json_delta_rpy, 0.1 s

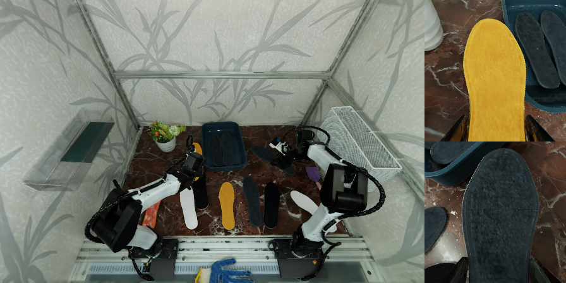R 394 -280 109, 35 45 -82, 76 -65 -3, 62. L 348 149 126, 73 -2 -68, 0 -100 3, 57. Camera -119 57 878, 64 0 -77, 0 -100 0

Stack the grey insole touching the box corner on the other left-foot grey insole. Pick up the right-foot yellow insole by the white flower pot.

{"right": {"position": {"x": 4.8, "y": 7.2, "z": 3.7}, "rotation": {"roll": 0.3, "pitch": -0.3, "yaw": -1.9}, "grip": 0.50}, "left": {"position": {"x": -6.2, "y": -3.6, "z": 2.0}, "rotation": {"roll": -0.2, "pitch": 0.1, "yaw": -0.3}, "grip": 0.45}}
